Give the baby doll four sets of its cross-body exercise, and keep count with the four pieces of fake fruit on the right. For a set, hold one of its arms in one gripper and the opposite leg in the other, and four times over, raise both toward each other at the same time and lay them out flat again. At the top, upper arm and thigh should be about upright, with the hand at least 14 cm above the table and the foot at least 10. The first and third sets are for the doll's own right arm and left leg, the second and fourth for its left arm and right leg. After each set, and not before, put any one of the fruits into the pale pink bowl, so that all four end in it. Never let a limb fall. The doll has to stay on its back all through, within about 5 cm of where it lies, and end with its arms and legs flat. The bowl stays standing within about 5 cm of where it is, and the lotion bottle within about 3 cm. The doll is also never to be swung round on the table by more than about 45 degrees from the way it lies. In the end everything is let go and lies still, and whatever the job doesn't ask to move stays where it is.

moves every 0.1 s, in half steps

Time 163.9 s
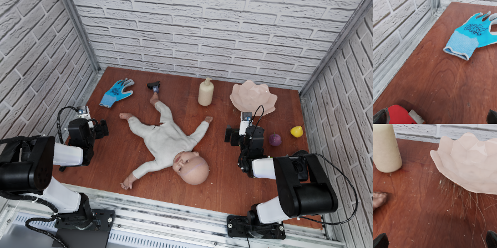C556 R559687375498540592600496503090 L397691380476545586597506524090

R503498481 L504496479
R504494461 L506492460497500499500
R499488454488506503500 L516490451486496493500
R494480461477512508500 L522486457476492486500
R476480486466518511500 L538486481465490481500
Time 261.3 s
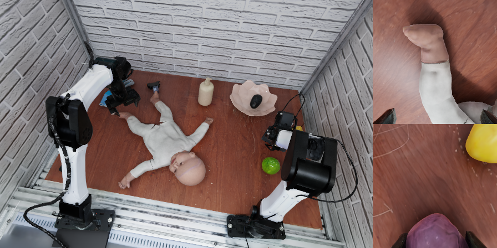C556 R604704368535582545579499439051 L437683390507600502583493556078

R492434486500494500500
R491412495502488499500
R488408518502480499500
R487408539502472499500
R480418553500468500500
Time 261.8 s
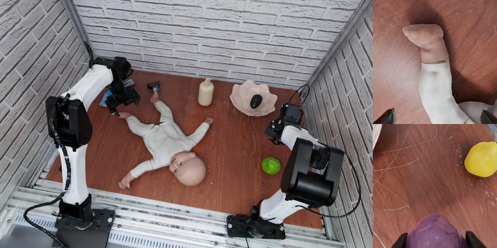C556 R603691371531582548584500446051 L437683390507600502583493556078

R473426556499466498500
R468438560497464499500
R464452562496464500500
R460462562494462501500
R458462563496464500500
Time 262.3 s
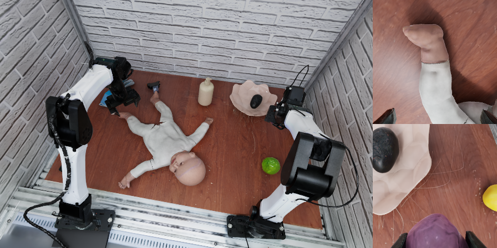C556 R599681384522581554593500463051 L437683390507600502583493556078

R457460565498464501500
R456460568498464501500
R457468570498462501500
R455474571498462501500
R455482571498462501500
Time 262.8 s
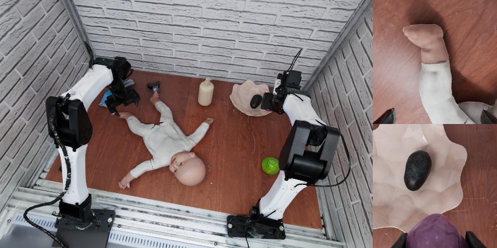C556 R594676398510582557598500482051 L437683390507600502583493556078

R453486571498462501500
R453492571498462501500
R453496571500462500500
R451504568500462500500
R451508566500462500500
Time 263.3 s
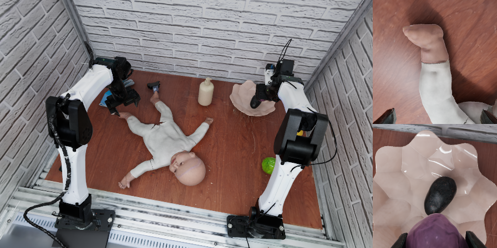C556 R588677413499582557600500502051 L437683390507600502583493556078

R451514566498462501500
R452518565500462500500
R453522561501462502500
R453528556499462503500
R456534555499462503500
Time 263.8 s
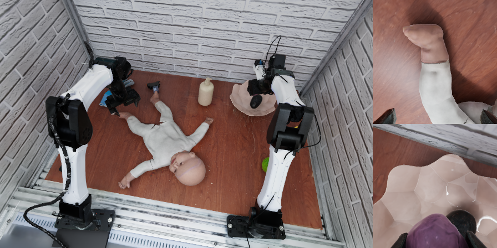C556 R582683427488582556598500521051 L437683390507600502583493556078

R459538551498462501500
R468548532496468502500
R473550514496474502500
R478542501497480503500
R483528501501486502500
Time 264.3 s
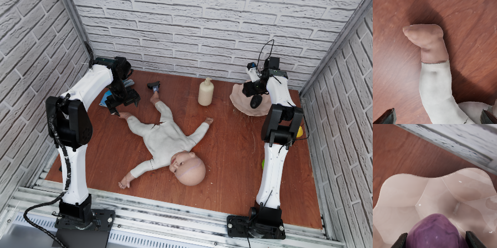C556 R580693433481583552594500534051 L437683390507600502583493556078

R485524500502490504500
R487528499502492504500
R487522501503494503500
R487512506505494502500
R488506508507494501500
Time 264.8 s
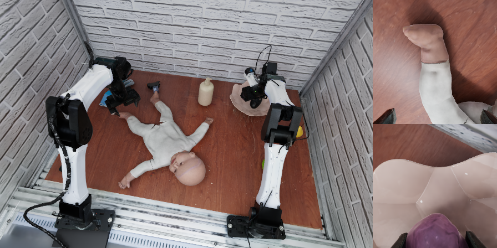C556 R579700432479584551593502536051 L437683390507600502583493556078

R491500509507494501500
R491504504505496502500
R491502500
R490500498
R490498493
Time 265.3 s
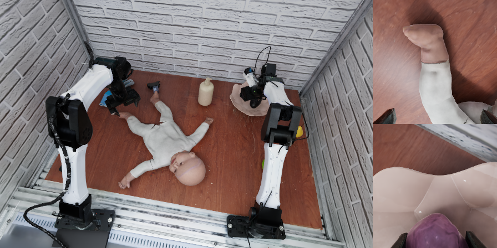C556 R578701434478582554593500537051 L437683390507600502583493556078

R490498491
R491498491
R491498491
R493498490
R493498490
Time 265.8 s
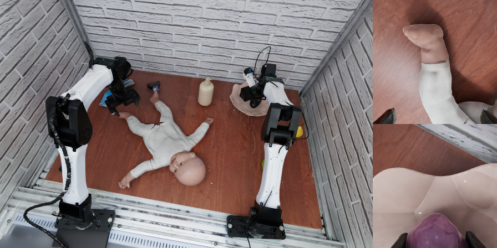C556 R578701434478581554593500538051 L437683390507600502583493556078

R496498491
R496498491
R497498493
R497498493
R498498496
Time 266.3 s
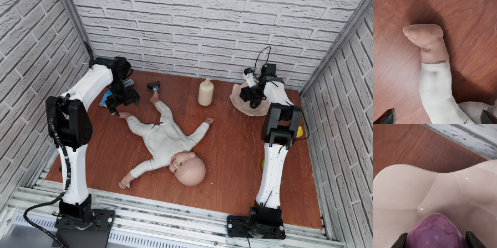C556 R578701433477582553593501538051 L437683390507600502583493556078

hold
hold
hold
hold
R501500502500500500516
R501500502500500500516
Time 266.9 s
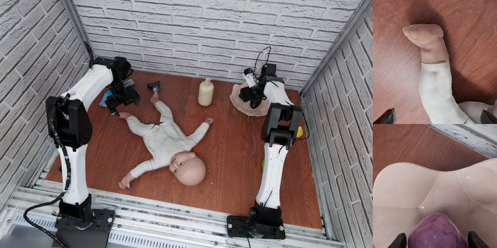C556 R577701433477582552592502538055 L437683390507600502583493556078

R501500502500500500510
R504500505
R502498505
R502498505
R506478495
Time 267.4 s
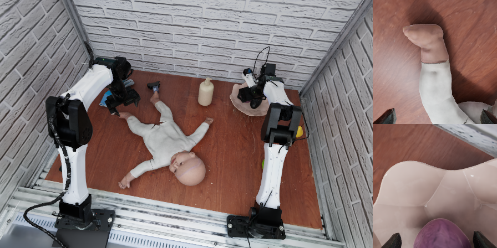C556 R576701432476583551592503539065 L437683390507600502583493556078

R508454483
R509432476
R515408474
R514396476505508496500
R510398474501516497500
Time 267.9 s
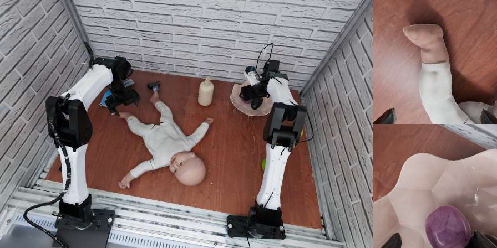C556 R577692426476584548593505537065 L437683390507600502583493556078

R491414469497524497500
R473430468493528499500
R456452461491532500500
R438470455489532500500
R437482452487534501500
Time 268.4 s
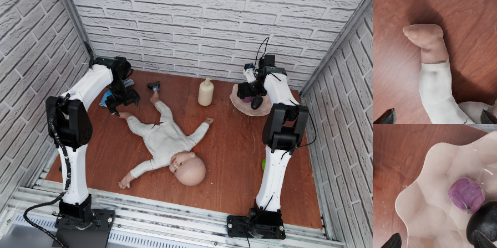C556 R569685417483589543597507523065 L437683390507600502583493556078

R445480456491536500500
R451480458493538499500
R453480458493538499500
R451478458493538499500
R448480457493538499500
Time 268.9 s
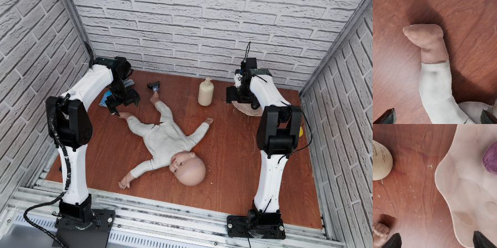C556 R556685407490593535600509504065 L437683390507600502583493556078

R449482455493538499500
R448482453493540499500
R448482453493540499500
R448482453493540499500
R449484450491540500500
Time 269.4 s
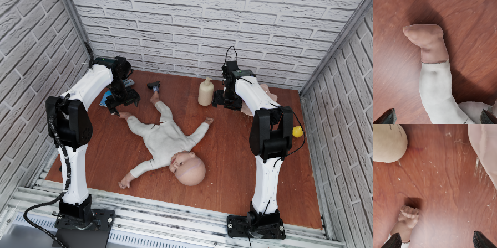C556 R544685398496596527599508486065 L437683390507600502583493556078

R451486450491540500500
R450486452491540500500
R449484455491538500500
R468482473497530499500
R471480480499528498500
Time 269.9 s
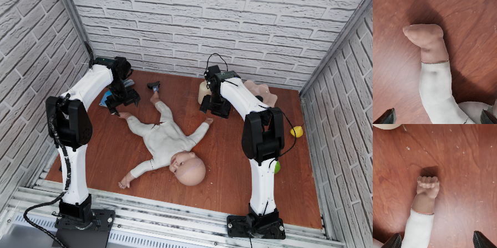C556 R531685387500599516594506466065 L437683390507600502583493556078

R475482483499526498500
R471484484499526498500
R478488490501518497500
R482494493498516496500
R487500495498516496500
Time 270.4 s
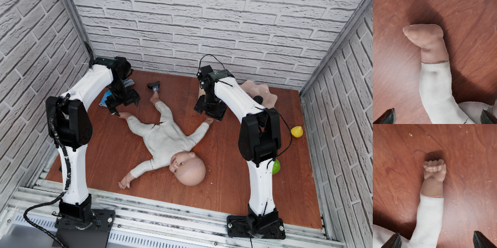C556 R526683383500599514590506456065 L437683390507600502583493556078

R486502498498514496500
R485508496498512496500
R486510498498510495500
R487510499498510496500
R485508500498510496500
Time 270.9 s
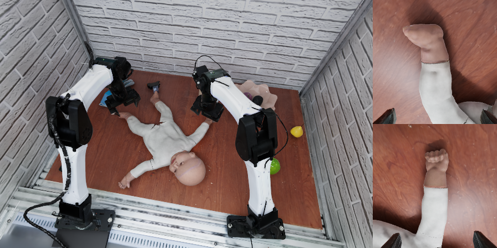C556 R523682381501599511587505451065 L437683390507600502583493556078

R489508500500508496500
R493508503500506496500
R498508505502504495500
R500508509
R500508511
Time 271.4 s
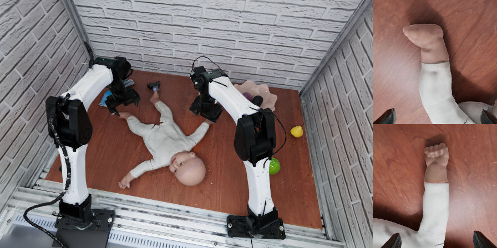C556 R521682380502599510585504448065 L437683390507600502583493556078

R500508511
R500506509
R501504506
R501500506
R501498506
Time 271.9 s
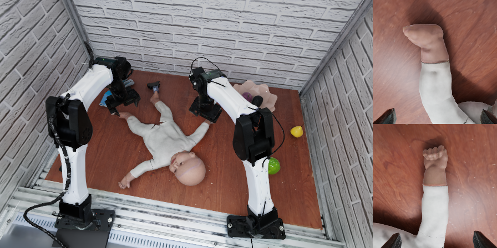C556 R522683381504599510585502448065 L437683390507600502583493556078

R500498504
hold
hold
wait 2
R499524512 L502524505498500501500
R499546522499502503500 L506548513497498503500
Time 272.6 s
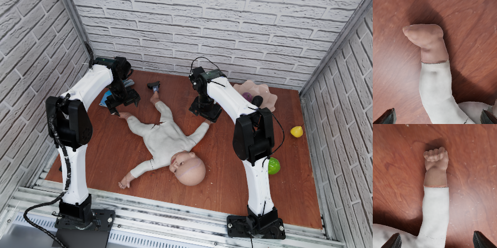C556 R521684382504599511585502448065 L437684390507600502583493556078

R501568522 L507570510
R505580511 L507590506495498504500
R505558502 L505580502494498505500
R505552502 L505574506
R503546507 L505566511
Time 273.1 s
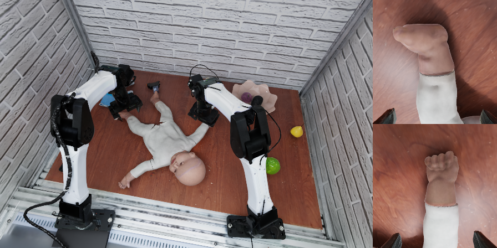C556 R521695383504599511585502448065 L438693390507600499582495557078

R505552502 L501568508
R506542499 L501556508
R506538499498502501494 L501554508500498504494
R507534497498502501494 L502550505500498504494
R508534494 L501552502498498505493
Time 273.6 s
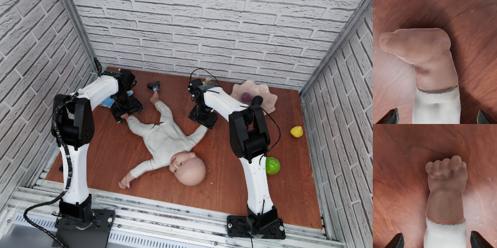C556 R521701384504599512585503448060 L438699390507600500582494557072

R509536491 L501550502
R509534491 L499548503
R509534491 L498548501
R509532491 L499550498496500506500
R510528493 L498544501
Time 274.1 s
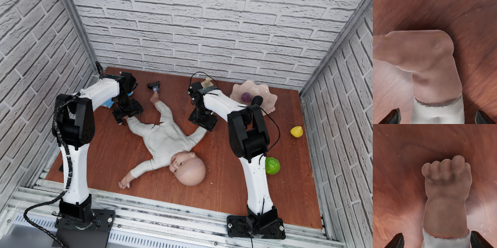C556 R521705384504599512585503448060 L438703390507600501582494557069

R509522491 L498540501
R509518491 L498534501
R509516491 L499530498
R511514491 L498530496
R511514491 L498530496495500504500
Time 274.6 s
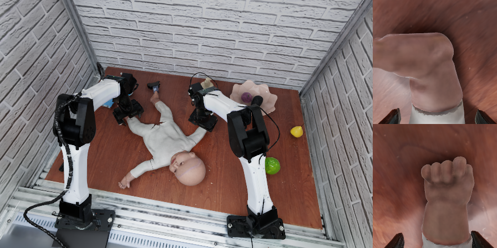C556 R521706384504599513585503447060 L439704390506600501582494557069

R509512491 L498528496
R504508494 L497518499
R500504496 L498506501
R498502496
hold
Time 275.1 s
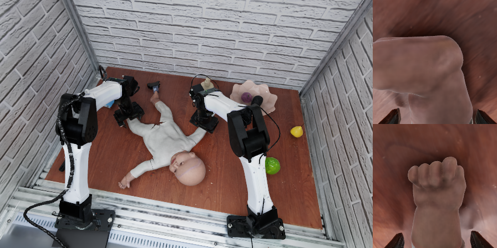C556 R523707383505599511585502447060 L438708390505600499582497557069

hold
hold
hold
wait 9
R500498500500500500494 L500498500500500500494
R498498501500500500494 L500498500500500500494
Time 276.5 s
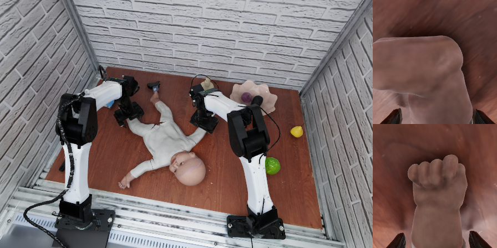C556 R522708383504599510585502447056 L438708390505600499582497557065

R498498501500500500488 L500498500500500500488
R498498501500500500488 L500498500500500500488
R499498503501500502488 L500498500500500500488
R499498503501500502488 L499498498500500500488
R499498503501500502488 L499498498500500500488
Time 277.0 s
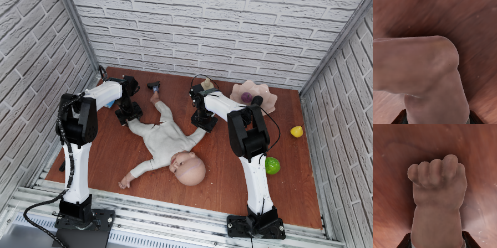C556 R522708383504599510585502447042 L439708390505600499582497557051

R498498501500500500488 L497498499500500500488
R498498501500500500494 L499498498500500500494
R499498503500500500494 L499498498500500500494
R499498503501500502494 L499498498500500500494
R499498503503500501504 L499498498500500500504
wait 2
R503484507506500495500 L496484500503500503500
R507472515513498490500 L492472501504500505500
R509454520525498482500 L490458502509500509500
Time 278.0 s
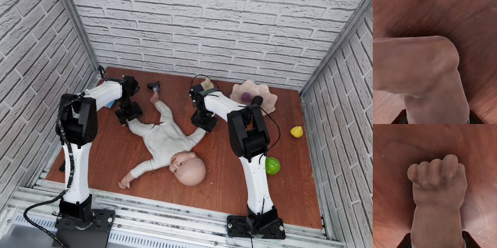C556 R522707383504599511585502447042 L438708390505600499582497557051

R516438526538500472500 L486444504514500516500
R518418525551500462500 L487428501516502521500
R520404520556502458500 L490420498519502522500
R516398511559504456500 L497418493516502521500
R514398502559506456500 L501418488516502521500
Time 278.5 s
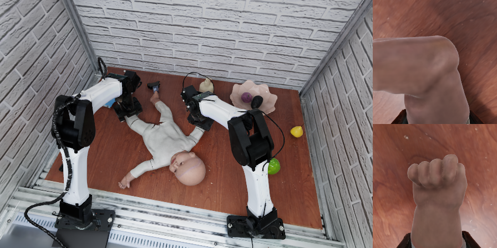C556 R521697383520592534587499450042 L438697390493599508582501557051

R511400495559506456500 L510420483516502521500
R507402490559506456500 L517420479516502521500
R502404486559506456500 L523424474516502521500
R500406480561506455500 L528428470515502519500
R496412476561506455500 L531438466515500519500
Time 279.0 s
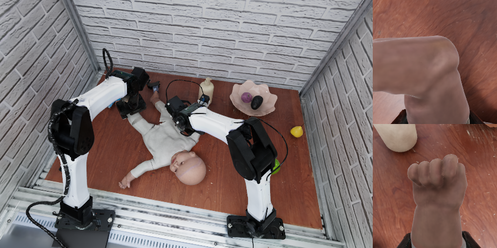C556 R517686379537572559587496450042 L442685387481596520583505556051

R494416472561506455500 L533446466514500518500
R492426468559504456500 L533456466514500518500
R490432467559504456500 L531464466514498518500
R491444471553502461500 L526474471513498514500
R494454476545504464500 L523480474510498513500
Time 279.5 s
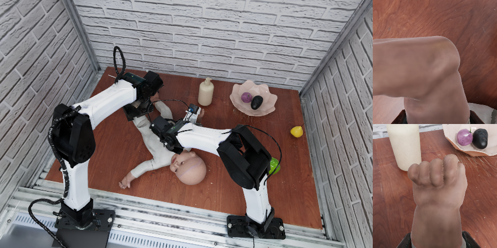C556 R512680371547547575586494450042 L449679382471591528583509556051

R503470492531504475500 L512490484504498505500
R508482503516504486500 L505496491499498498500
R515492513496502500500 L495504502494500492500
R521500521483502510500 L487510510489500485500
R524510529470500520500 L481520517485502481500
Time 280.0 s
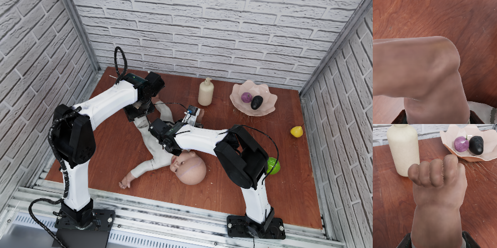C556 R513681373549545575585494448042 L449679382472592527582509556051

R525518532459498527500 L475528527482502480500
R522526530455496531500 L475536533482504480500
R519530527453494532500 L478544538483506481500
R516536521453492532500 L480554538485508481500
R515542519453494532500 L483560536485508481500
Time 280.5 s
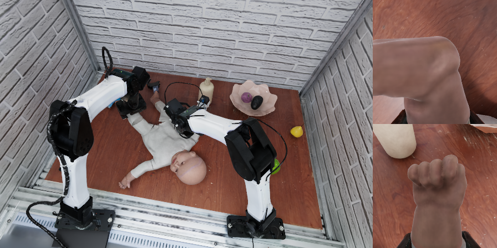C556 R519687380537573558586498449042 L442685386483597517582505557050

R514552516452494530500 L489568529485508481500
R514560511450496531500 L495572524484508479500
R511564504450496531500 L503574516483510477500
R505564498450494531500 L509574511483508477500
R500558491452494530500 L515572504481508478500
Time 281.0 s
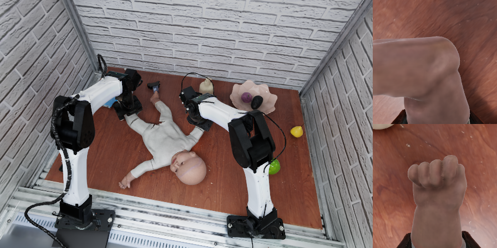C556 R522698384519592534586501449042 L438696390493599508582501557050

R498554486452494530500 L519570498481508478500
R497544488457494526500 L518560496485508481500
R499534492464494523500 L517548494486506482500
R503514501483494510500 L511530495491506489500
R508496512499494498500 L506516495496506495500
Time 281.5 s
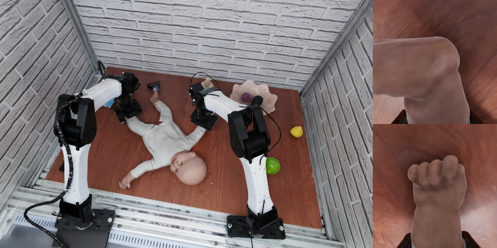C556 R522705384505599514585503448042 L438703390500600502583498556050

R511472519517494484500 L503496497501506502500
R513456525531494475500 L501480497505506506500
R516436521544494465500 L503462497509506511500
R520414520555498460500 L504442494514506516500
R518398512560500458500 L508426488517506519500
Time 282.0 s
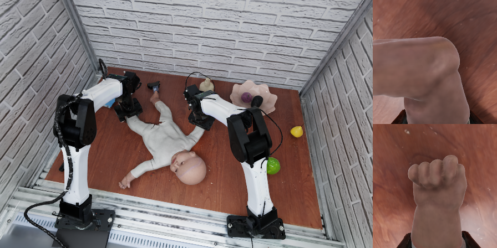C556 R521701385515594529588501452042 L438700391495600507584500555050

R516392506560502458500 L512420482517504519500
R514396496558504459500 L517420475514504518500
R511400491557506457500 L523426472514504518500
R508406483559508456500 L527432468514502516500
R506406480562508457500 L532436464512502517500
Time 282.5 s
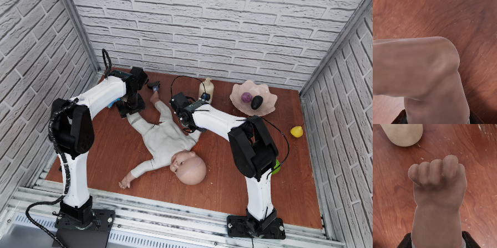C556 R518688381531577556589497455042 L442687389483597519584504553050

R504412474563508459500 L535444460514502516500
R499414472562508457500 L536452458514500516500
R498422470562508457500 L535462460514500516500
R494428468562506457500 L533468461514498516500
R495442469554506463500 L527478468510498513500
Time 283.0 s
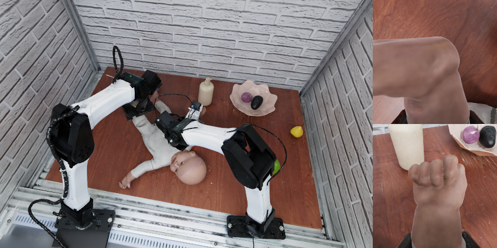C556 R514681374543550575588494453042 L449679383473592528585509552050

R496452471544504467500 L523484472509498511500
R504470485528504479500 L512492482504498505500
R513484494514506487500 L504500489499498498500
R522494510496506500500 L496508500491500491500
R528504518482506508500 L488514508487500486500
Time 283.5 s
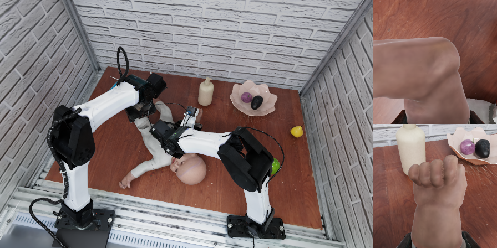C556 R512680372545542579588494453042 L450678381471591530584510553050

R530512528469504518500 L481522517483500481500
R532520532460504524500 L476530524480502480500
R528528529455500527500 L474540529480504480500
R523532527453498528500 L473548534480506480500
R524542524452498526500 L479558531480506480500
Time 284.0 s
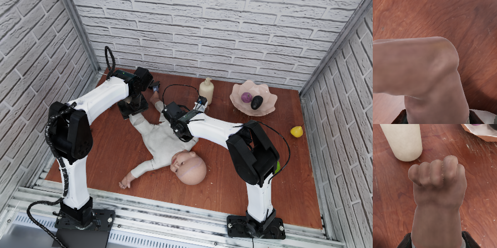C556 R517685379536568563588498453042 L444683386481596521583504555050

R524550524452498526500 L484566529478508481500
R522556521452498526500 L491570524480508480500
R522558519451498527500 L496574520480510480500
R514540507464498518500 L504556509485510485500
R509540500466496517500 L509556505485508485500
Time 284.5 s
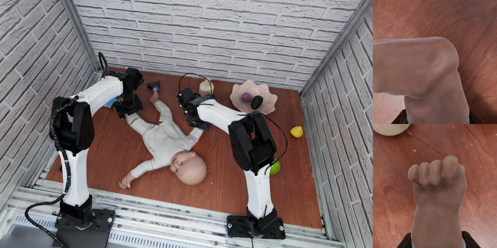C556 R521695384522588541587501452042 L439693390491599512583501555050

R507534497468496517500 L512554501485508485500
R505534498470496516500 L511552500485508485500
R506536493470496516500 L514552496485506485500
R503532492472496515500 L515546493485506487500
R503526492473496514500 L516542491485506487500
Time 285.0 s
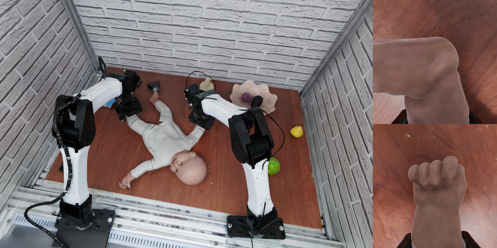C556 R522701385511596526587503451042 L438699391496600507584499554050

R503524492474496511500 L516540491485506487500
R502518490481496506500 L516536491488506488500
R502516495482496508500 L515534489488506488500
R503518497482496508500 L515534489488506488500
R503518501482496508500 L514536487486506489500
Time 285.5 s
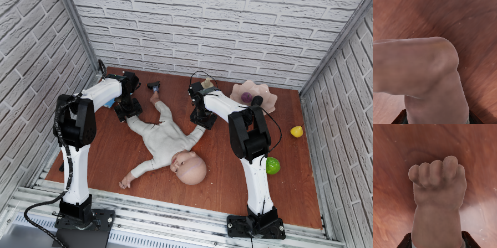C556 R521704385505598517587504451042 L438702391499600505584498554050

R504512498486496504500 L514532487487506490500
R505506498492496501500 L515528489490506491500
R505502498 L515522489490504493500
R504502500 L514520487490504493500
R505502502 L514520487490504493500
